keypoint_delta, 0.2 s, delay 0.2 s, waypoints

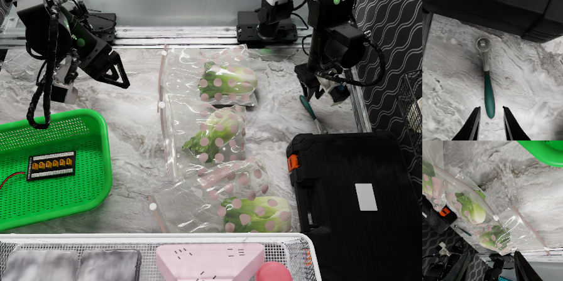R -198 484 345, 43 89 -13, -64 41 65, 51. L 284 645 406, 11 93 -35, -95 0 -30, 30. Camera 716, 0 92 38, 100 0 0

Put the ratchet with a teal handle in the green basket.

R498503508539464515543484476 L514526468499502500508502511
